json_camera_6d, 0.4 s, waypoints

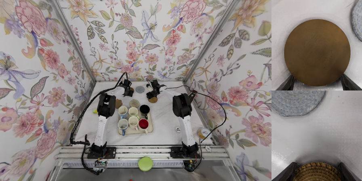R 162 57 969, -22 32 92, 85 -40 34, 78. L -87 37 985, 11 22 97, 97 18 -15, 78. Camera 793, 0 -64 -77
{"right": {"position": [0.162, 0.057, 0.969], "rotation": [-0.480, -0.858, 0.183, 0.850, -0.403, 0.340], "gripper": 0.078}, "left": {"position": [-0.087, 0.037, 0.985], "rotation": [0.209, -0.959, 0.193, 0.971, 0.181, -0.153], "gripper": 0.078}}

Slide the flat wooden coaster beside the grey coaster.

{"right": {"position": [0.203, 0.101, 0.943], "rotation": [-0.495, -0.790, 0.361, 0.860, -0.389, 0.330], "gripper": 0.078}, "left": {"position": [-0.082, 0.031, 1.014], "rotation": [0.206, -0.950, 0.233, 0.973, 0.175, -0.149], "gripper": 0.078}}
